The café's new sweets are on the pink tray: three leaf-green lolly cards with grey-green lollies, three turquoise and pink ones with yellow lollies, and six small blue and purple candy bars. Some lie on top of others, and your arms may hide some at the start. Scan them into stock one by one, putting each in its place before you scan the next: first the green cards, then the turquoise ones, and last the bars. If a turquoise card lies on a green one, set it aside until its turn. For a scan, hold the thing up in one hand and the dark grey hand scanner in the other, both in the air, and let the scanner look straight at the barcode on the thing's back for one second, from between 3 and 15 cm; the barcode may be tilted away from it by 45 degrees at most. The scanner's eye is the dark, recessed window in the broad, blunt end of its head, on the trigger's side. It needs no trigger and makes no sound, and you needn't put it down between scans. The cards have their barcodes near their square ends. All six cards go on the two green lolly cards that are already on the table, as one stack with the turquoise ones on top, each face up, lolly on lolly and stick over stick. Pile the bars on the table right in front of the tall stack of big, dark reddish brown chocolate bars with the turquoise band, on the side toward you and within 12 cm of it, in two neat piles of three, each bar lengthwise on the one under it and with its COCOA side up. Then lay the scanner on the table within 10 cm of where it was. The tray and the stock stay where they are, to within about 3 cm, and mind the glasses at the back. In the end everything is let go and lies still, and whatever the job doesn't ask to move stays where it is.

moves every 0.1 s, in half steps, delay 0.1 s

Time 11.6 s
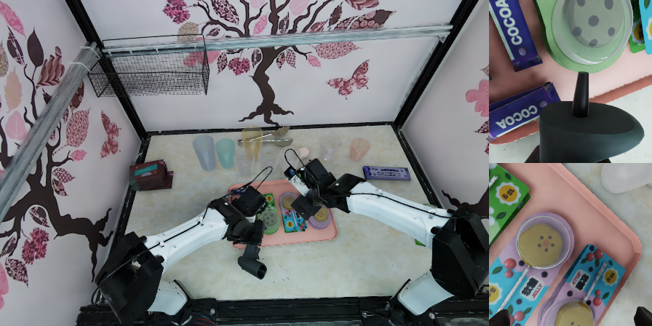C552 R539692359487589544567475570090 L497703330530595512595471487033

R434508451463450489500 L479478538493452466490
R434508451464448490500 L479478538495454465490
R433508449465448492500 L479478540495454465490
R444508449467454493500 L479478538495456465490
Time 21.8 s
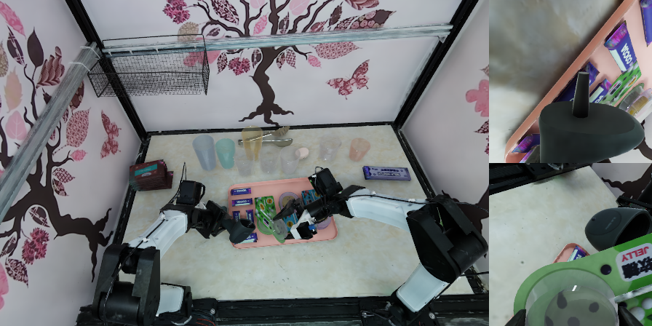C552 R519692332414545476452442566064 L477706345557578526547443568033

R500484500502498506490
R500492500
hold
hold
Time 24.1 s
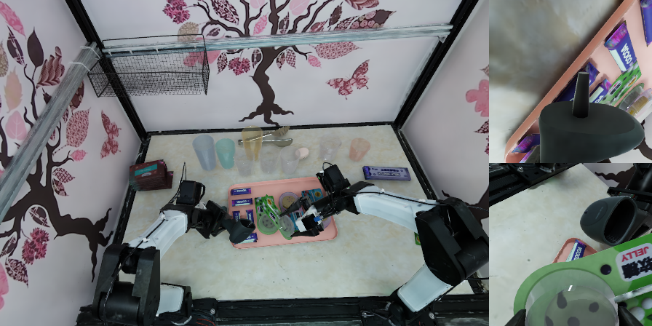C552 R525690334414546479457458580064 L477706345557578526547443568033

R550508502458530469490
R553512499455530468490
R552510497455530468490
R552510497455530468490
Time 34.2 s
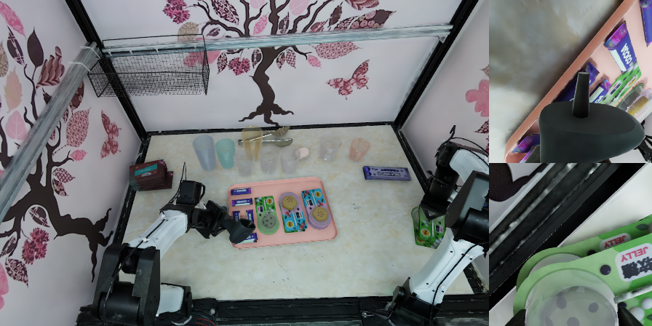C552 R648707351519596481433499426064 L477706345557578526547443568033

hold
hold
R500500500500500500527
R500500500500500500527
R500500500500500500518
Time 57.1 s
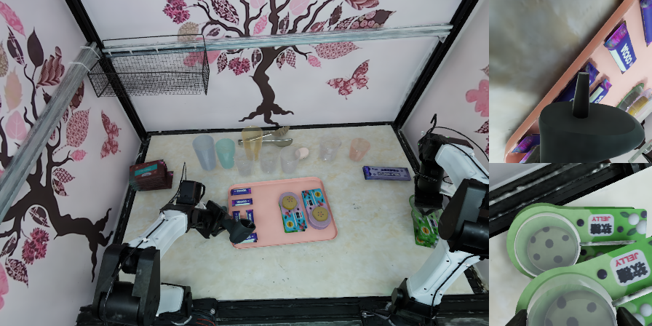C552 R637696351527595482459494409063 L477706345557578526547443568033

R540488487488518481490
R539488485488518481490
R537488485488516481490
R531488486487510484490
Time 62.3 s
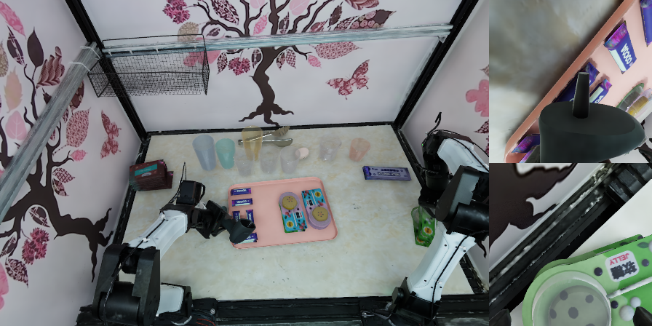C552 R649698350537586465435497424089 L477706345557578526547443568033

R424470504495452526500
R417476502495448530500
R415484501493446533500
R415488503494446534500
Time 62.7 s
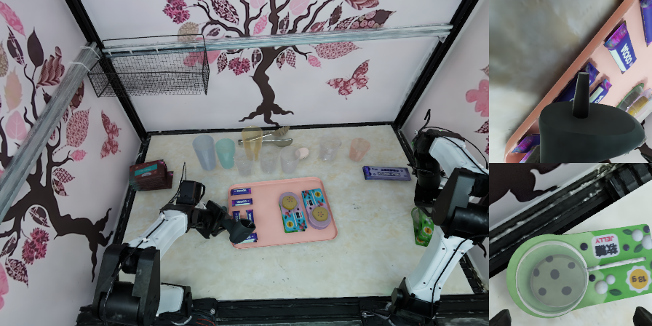C552 R640696352536588469455488412089 L477706345557578526547443568033

R415488503494446534500
R414486506497446536500
R414486506497446536500
R413488504497446536500
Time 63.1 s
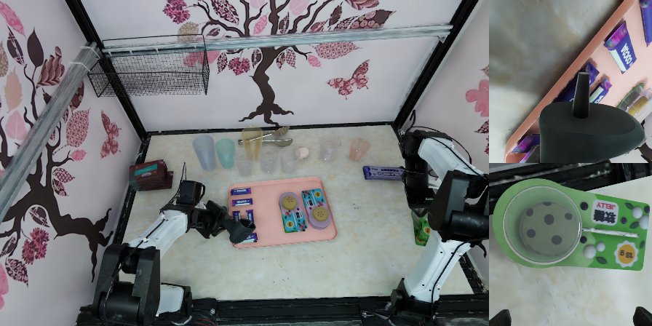C552 R629697352531591473481478404089 L477706345557578526547443568033

R413488504498446533500
R413488504500444532500
R414486506502444532500
R415486507503444531500
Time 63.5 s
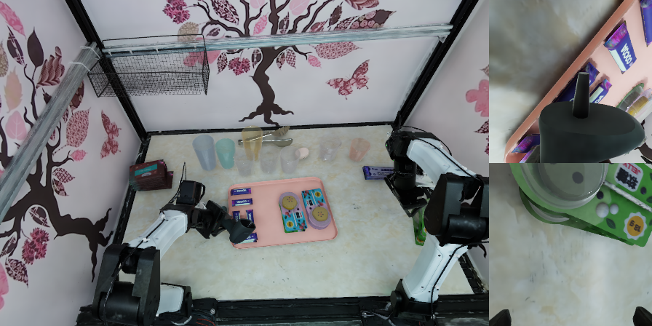C552 R618697353526593476509473404089 L477706345557578526547443568033

R414488510505442530500
R414488510505442530500
R414488510507442529500
R414488512507442529500
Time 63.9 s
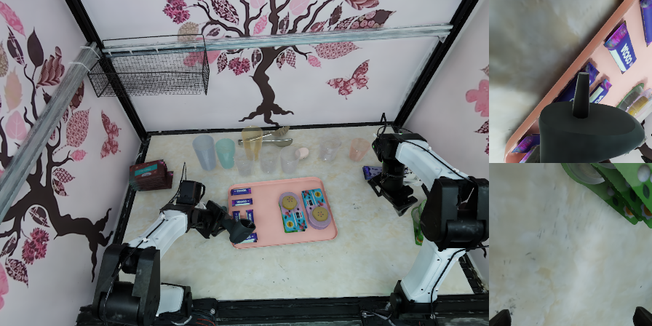C552 R608697353523596481537474411089 L477706345557578526547443568033

R414488510507442529500
R412488511505442530500
R412488511507442529500
R412486511507442529500
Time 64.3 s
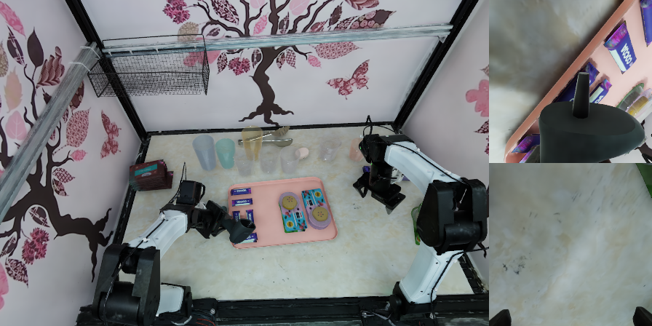C552 R597698354518597485562477425089 L477706345557578526547443568033

R412486511509442529500
R411484509511442528500
R411484509512440525500
R409482510514440525500
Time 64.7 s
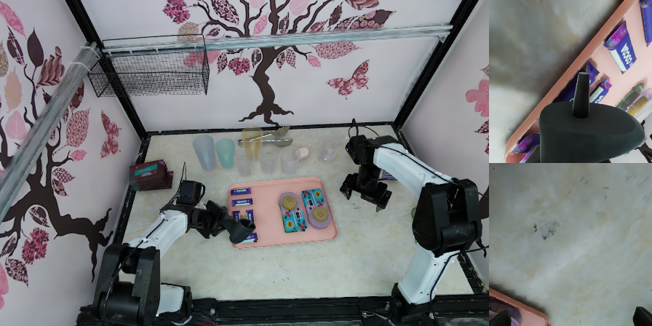C552 R586698355514598489581483445089 L477706345557578526547443568033

R410482511514440525500
R410484511515440526500
R412484511513440527500
R410482511513438527500
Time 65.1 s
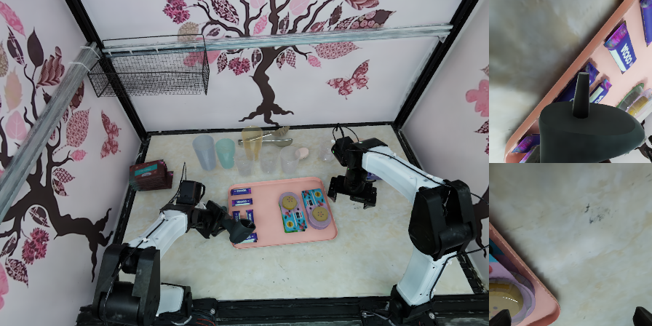C552 R576699356509599495594489469089 L477706345557578526547443568033

R408480512515438526500
R406480513515438526500
R405480516516438524500
R405480516518438523500
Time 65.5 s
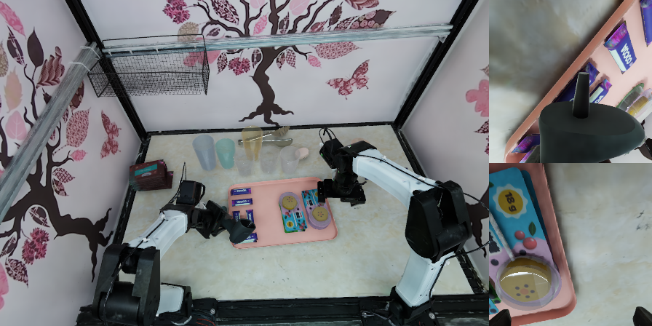C552 R566699356504600499600496496089 L477706345557578526547443568033

R404480518519438522500
R401480521521438522500
R402480523521438522500
R400480524521438520500
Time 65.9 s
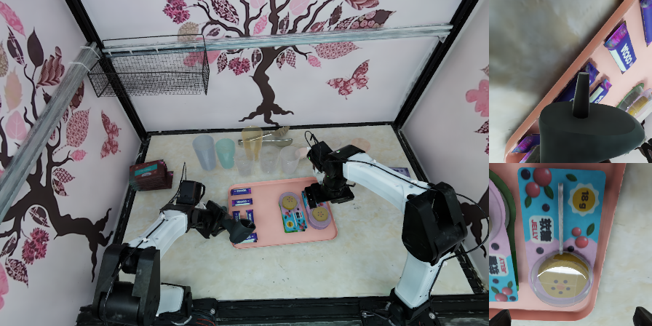C552 R555699356500600505597498525089 L477706345557578526547443568033

R400482524521438520500
R404484523518440519500
R421484518515452518500
R426482520514458518500
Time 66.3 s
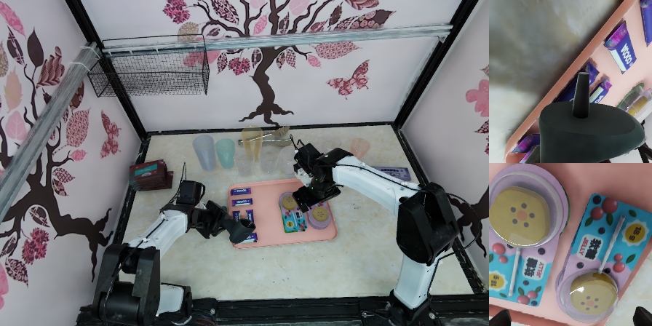C552 R546699358496599510587498549089 L477706345557578526547443568033

R431480516514462518500
R431480516512464519500
R432480514512466519500
R440480512510474520500
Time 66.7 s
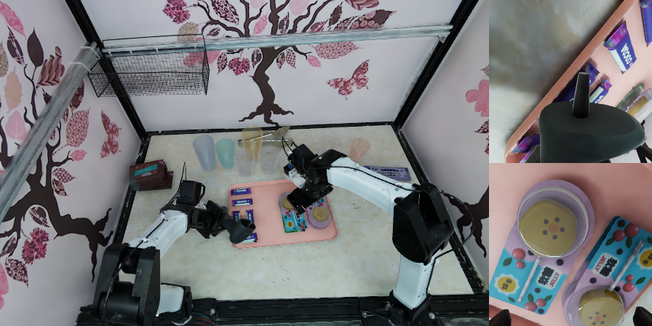C552 R541699358494599512580497560089 L477706345557578526547443568033

R445480513510476520500
R444480511509476518500
R442482510509476518500
R440482511509476518500
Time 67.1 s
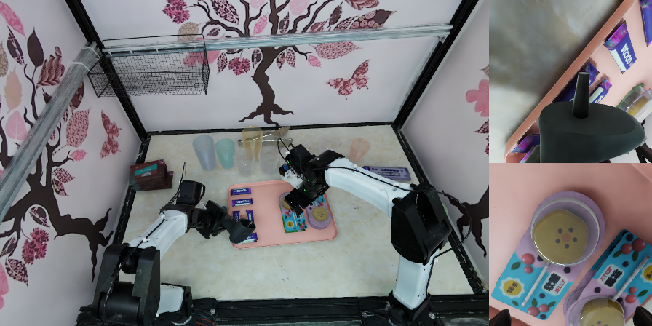C552 R539699359492599514575497566089 L477706345557578526547443568033

R444480511507478519500
R451478513507484519500
R457478510505488519500
R459478510505490517500
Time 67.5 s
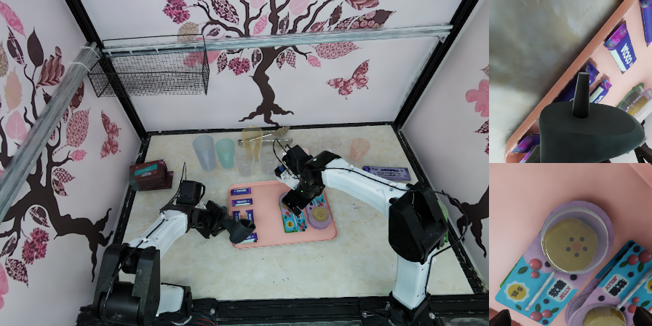C552 R537700359491599514572496570089 L477706345557578526547443568033

R458478508505490517500
R460478507505490517500
R465482505504492516500
R475488503502494512500
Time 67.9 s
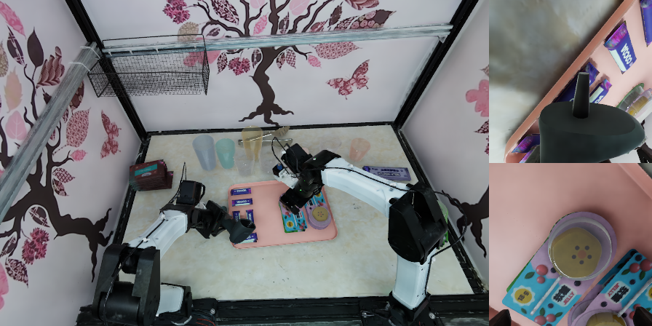C552 R533698360486598515570499572089 L477706345557578526547443568033

R486490503503496507500
R494492502
R498494501
R500494500
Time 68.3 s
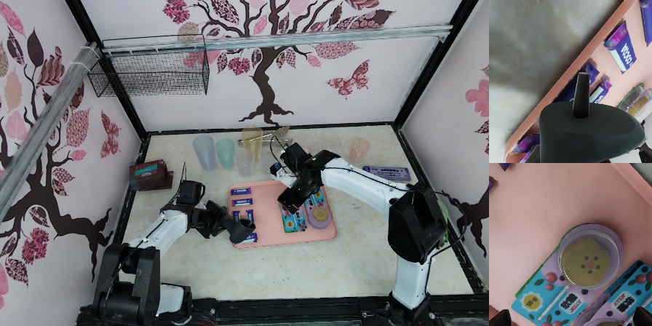C552 R531698360482597515568501573089 L477706345557578526547443568033

R502496499
R502496499
R502496499
R504496499
R502496499
R504496500
R504496500
R502496499
R502498499
hold
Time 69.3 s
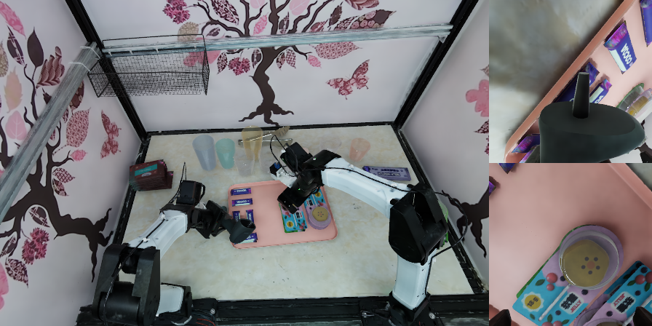C552 R531697360482597516568501573089 L477706345557578526547443568033

R504502499
R504502499
R501520514
R498538529
R498538529
R496554529
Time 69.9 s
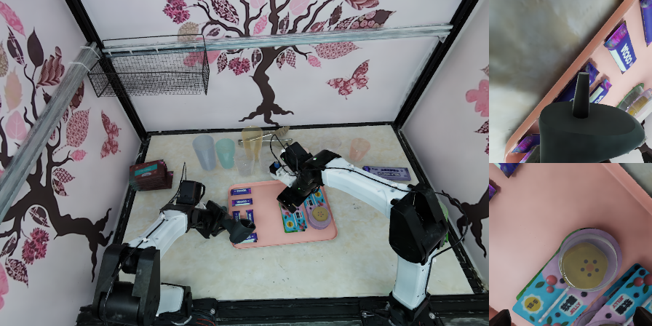C552 R530698361481597517568500573089 L477706345557578526547443568033

R499558530
R500558532
R500556528
R501550523
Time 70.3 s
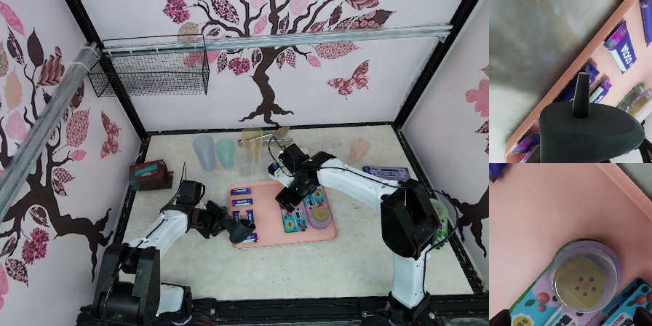C552 R530703365482597517568500573089 L477706345557578526547443568033

R501546519
R503546514
R504548511494502496500
R507550508494502496500
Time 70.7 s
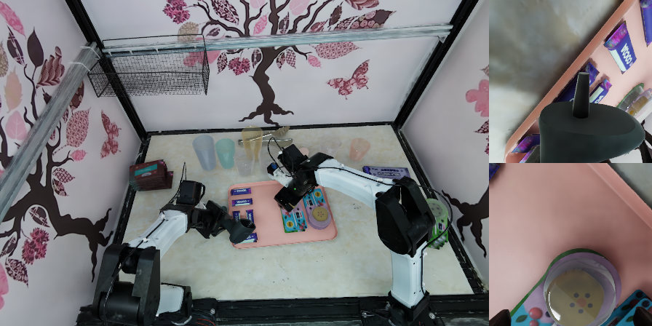C552 R529705367481596518568499573089 L477706345557578526547443568033

R508554505494502496500
R508546503494502496500
R510542503494502496500
R510538503494502496500
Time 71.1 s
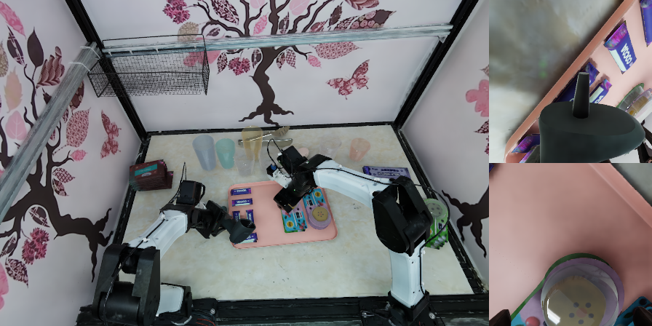C552 R529707367481596519568499573089 L477706345557578526547443568033

R510538503494500496500
R511538500492500495500
R511538500492502495500
R511532500492502497500
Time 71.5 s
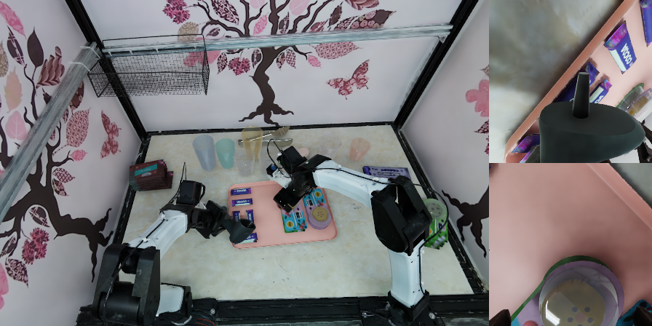C552 R529710367482597517568500573089 L477706345557578526547443568033

R506518500
R500504500
hold
R497500497
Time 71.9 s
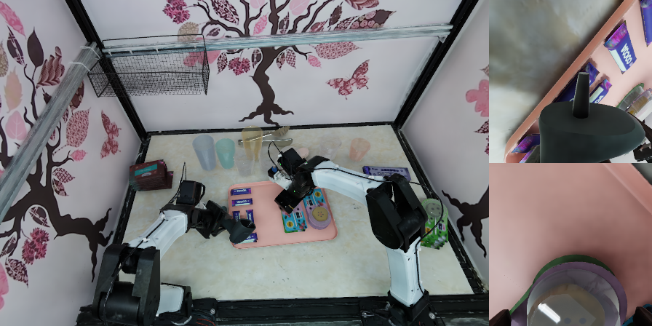C552 R530712367483597516569500573089 L477706345557578526547443568033

R497500497
R497500497
hold
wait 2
R499500498500498500464
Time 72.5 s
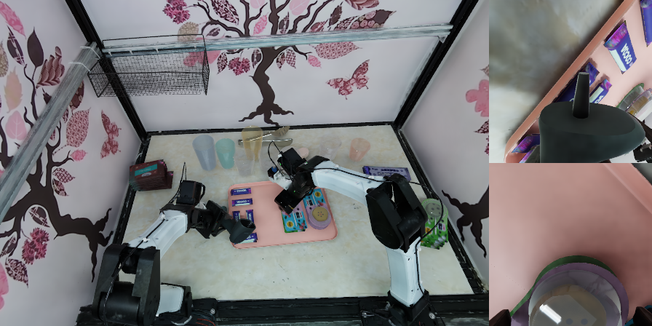C552 R530712367482597516569501573089 L477706345557578526547443568033

R499500498499498498464
R500498500500500500480
R500498500500500500490
R500498500500500500490
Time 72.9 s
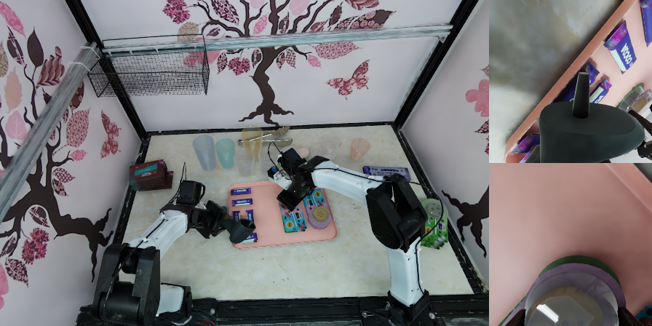C552 R530712367482597515568501573064 L477706345557578526547443568033

R500498500500500500490
R500484500
R500470500
R491454499
R481440501
R455448500
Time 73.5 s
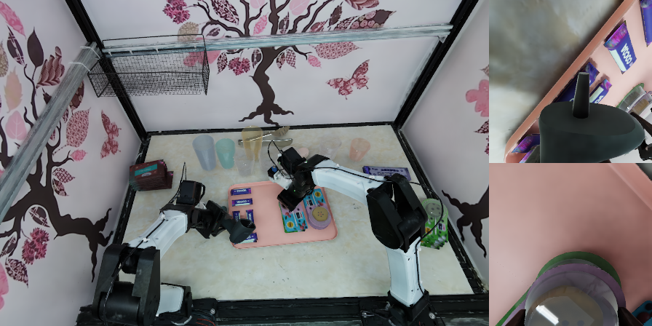C552 R530709368483597515568501573064 L477706345557578526547443568033

R436464495
R420494486499500498490
R426518486496502495490
R442526488497504493490
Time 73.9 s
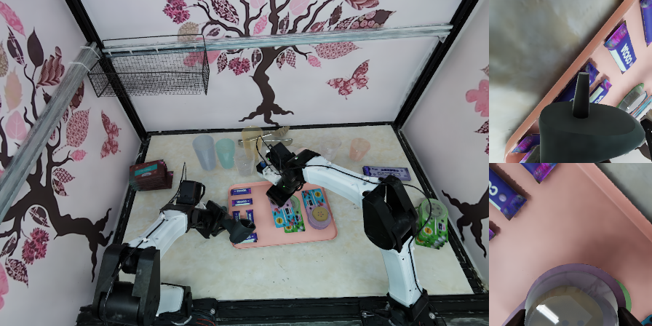C552 R517706367480597515565502576064 L477706345557578526547443568033

R469514497498508494490
R478508504503508497490
R481506507504508499490
R480510508504506499490
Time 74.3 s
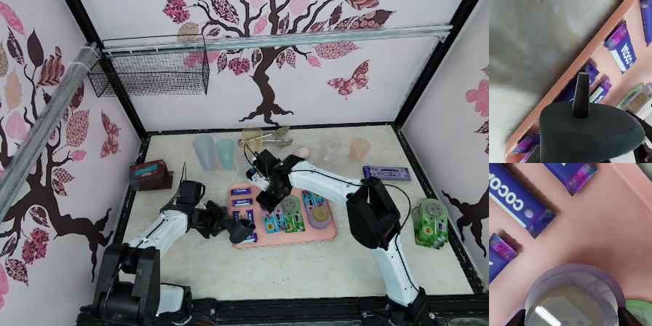C552 R512710365482598513566502575064 L477706345557578526547443568033

R475512508504506499490
R478508509504504500490
R483504511506504500490
R488502513507504502490
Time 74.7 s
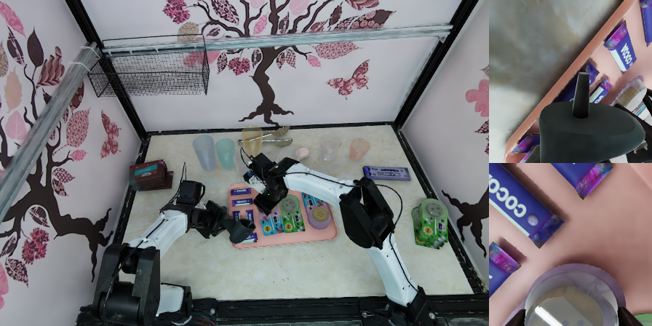C552 R510714364483598511566502575064 L477706345557578526547443568033

R489504515507504502490
R490508513507504502490
R492510512506504500490
R495508508506504500490
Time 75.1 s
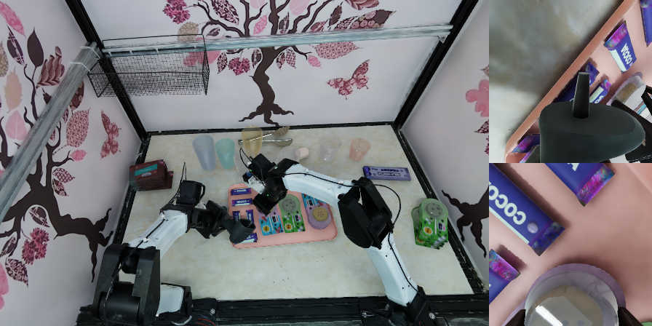C552 R509714365482598513566502575064 L477706345557578526547443568033

R496508506504504499490
R498506505504504499490
R498504505
R498504505
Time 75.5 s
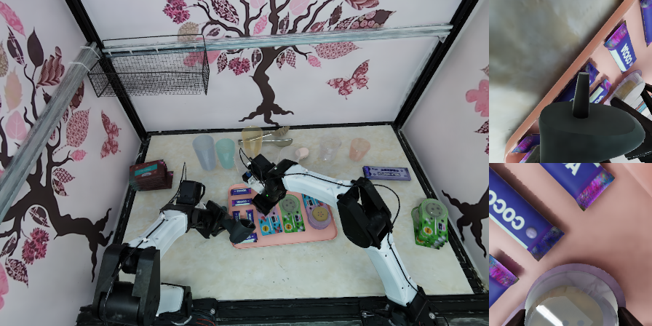C552 R509715366482597514566502575064 L477706345557578526547443568033

R500502504
R499502503
hold
hold
hold
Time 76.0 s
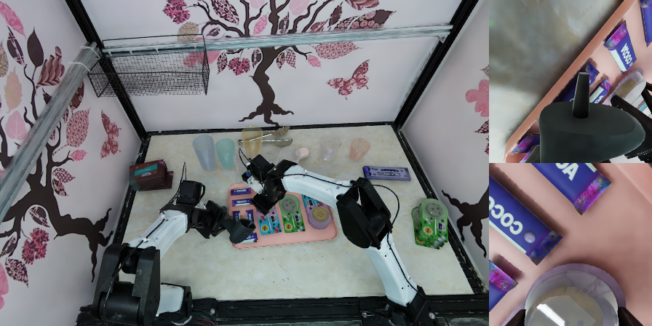C552 R508715366483597515567500574064 L477706345557578526547443568033

hold
hold
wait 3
R500500500500500500527
R500502500500500500527
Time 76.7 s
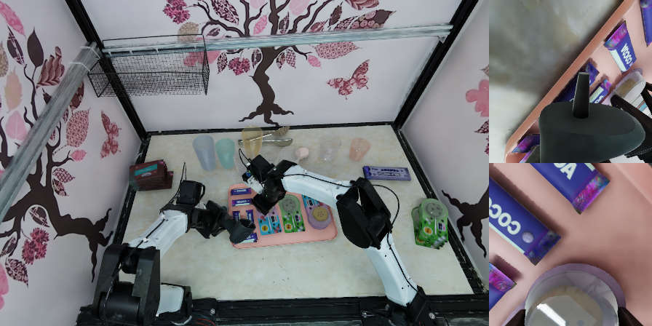C552 R509715366483597515567500574071 L477706345557578526547443568033

R500500500500500500518
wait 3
R500486500
R500470500
R506454498500508500500
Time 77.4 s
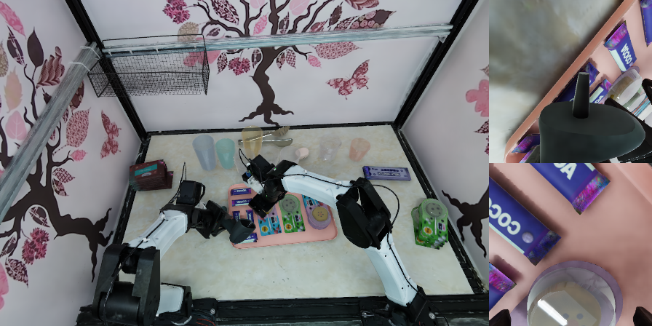C552 R509715366483597515567500574089 L477706345557578526547443568033

R509440496500516500500
R519440495502530499500
R525440492502540499500
R531438490504548500500
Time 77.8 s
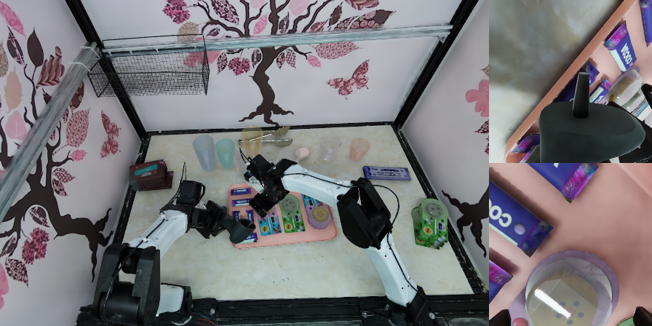C552 R511714365487598515575500566089 L477706345557578526546443568033

R536440488506552500500
R540446487506556500500
R541450488508558499500
R541454488509558501500
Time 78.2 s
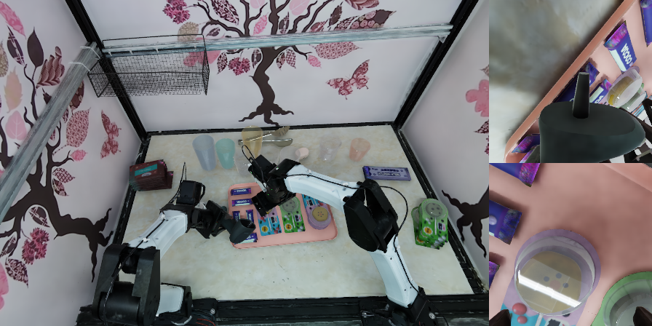C552 R515711363493598518589497546089 L477706345557578526546443568033

R542454488509558501500
R541452490511558502500
R541450490513558501500
R541452490515558501500
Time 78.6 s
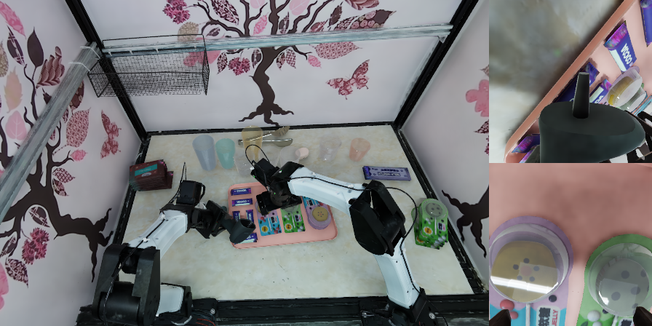C552 R521709361500598522598495520089 L477706345557578526546443568033

R543452490516558502500
R543454490516560502500
R544454491516556502500
R535456495516544502500
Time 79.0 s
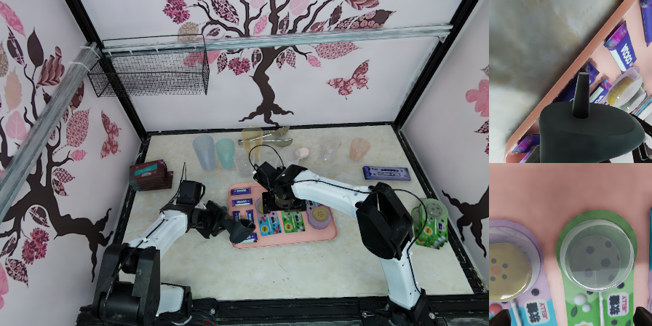C552 R526707359507596526600495493089 L477706345557578526546443568033

R533460496513538501500
R530462495513534501500
R530462495513532501500
R528462495513528501500
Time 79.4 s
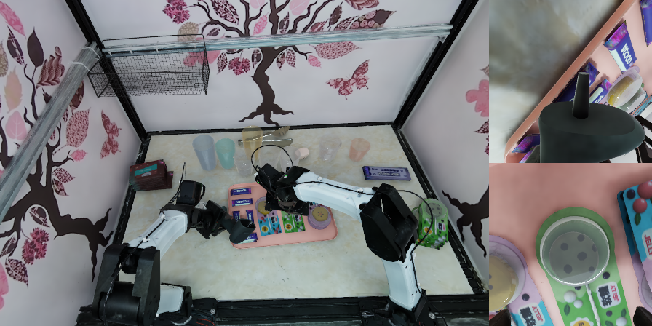C552 R529707358511595528597496476089 L477706345557578526546443568033

R526460496513526501500
R528460495513528501500
R526462496513522499500
R521462498510516498500
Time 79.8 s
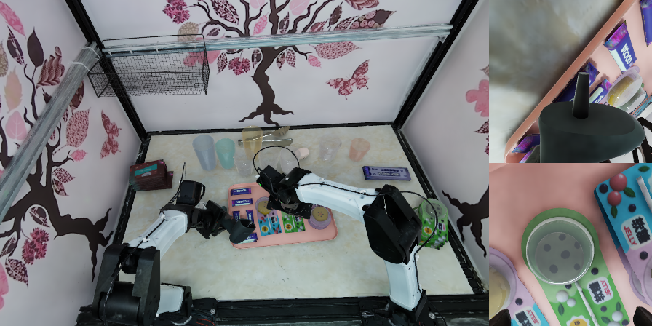C552 R531706357514595529593497465089 L477706345557578526546443568033

R517464500508510499500
R515466501508506499500
R513466501508504499500
R513466501507502497500
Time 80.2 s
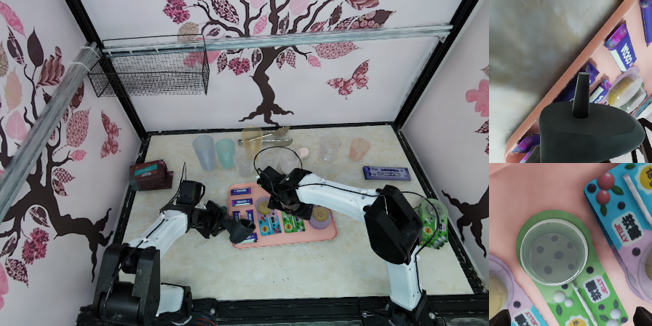C552 R532705357515594530592498461089 L477706345557578526546443568033

R511470500506502498500
R508480499
R504492499
hold
